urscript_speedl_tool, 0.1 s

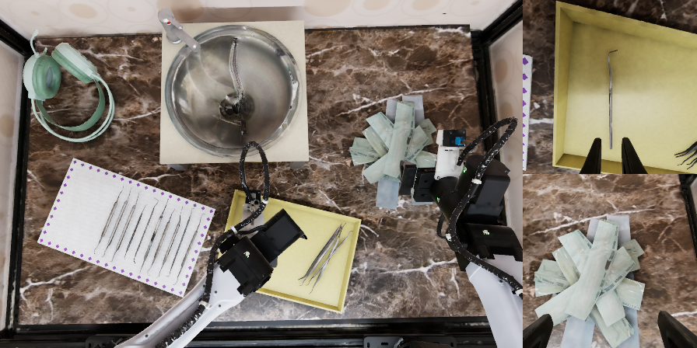R 333 771 122, -1 78 63, 100 -1 2, 94. L -31 815 -41, -1 100 10, 100 1 -4, 16. Camera 885, -2 99 13, 100 2 0

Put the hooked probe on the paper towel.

speedl(in_tool([0.000, 0.000, 0.000, 0.00, 0.00, 0.00]), a=5) # right
rq_move(0) # right
speedl(in_tool([-0.006, -0.004, 0.045, 0.03, -0.03, 0.00]), a=5) # left
rq_move(211) # left
